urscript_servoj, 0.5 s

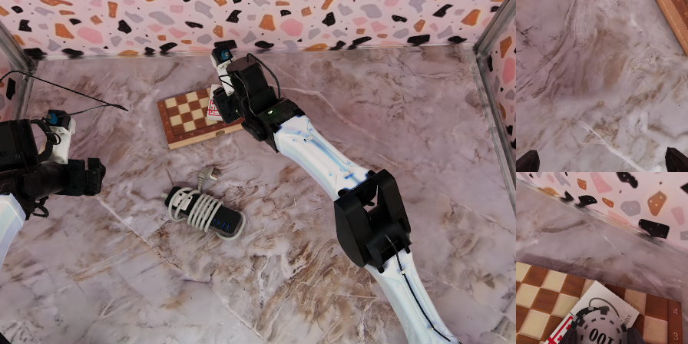R joints 33 150 131 -18 1 1, 588 61 93, 70 41 -58, 51 -86 1, 38. L joints 11 91 64 -32 9 15, 391 351 122, 55 -7 -84, -12 -99 1, 90. Camera 26 -2 877, 42 0 -91, -3 -100 -1
servoj([0.5804, 2.6116, 2.2866, -0.3080, 0.0206, 0.0128]) # right
rq_move(151) # right
servoj([0.1884, 1.5853, 1.1207, -0.5647, 0.1636, 0.2607]) # left
rq_move(9) # left

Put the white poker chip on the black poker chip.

servoj([0.5881, 2.6731, 2.3780, -0.3504, -0.0029, 0.0051]) # right
rq_move(184) # right
rq_move(5) # left
